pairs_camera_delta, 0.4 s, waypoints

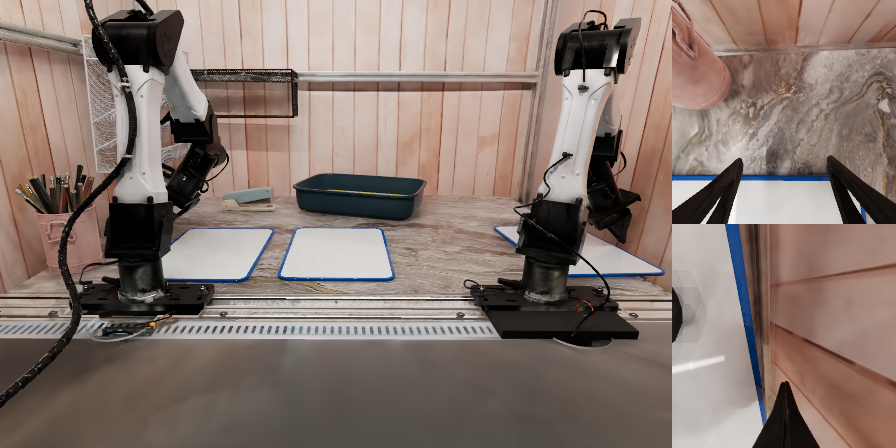R 614 29 913, 52 81 28, 85 -51 -11, 0. L -381 -1 924, -57 78 24, 3 -28 96, 89. Camera 314, 0 -96 -29

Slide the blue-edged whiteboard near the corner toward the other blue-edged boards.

R: position x=-26 y=+35 z=-6 rotation rx=-3.7 ry=-2.6 rz=+5.0 | L: position x=+0 y=-1 z=+0 rotation rx=+0.2 ry=-0.3 rz=+0.1 grip=+1
